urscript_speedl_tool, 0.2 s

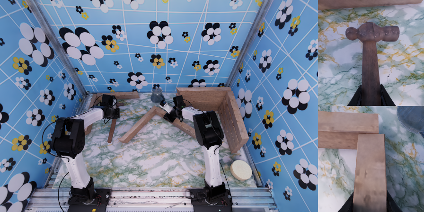R 41 850 610, -50 77 39, 60 -2 80, 35. L -312 812 602, 0 84 55, 100 0 0, 26. Camera 882, -1 77 64, 100 1 0

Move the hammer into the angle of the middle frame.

speedl(in_tool([0.000, 0.000, 0.000, 0.00, 0.00, 0.00]), a=5) # right
rq_move(255) # right
speedl(in_tool([-0.002, 0.002, 0.001, 0.00, 0.00, 0.00]), a=5) # left
rq_move(255) # left
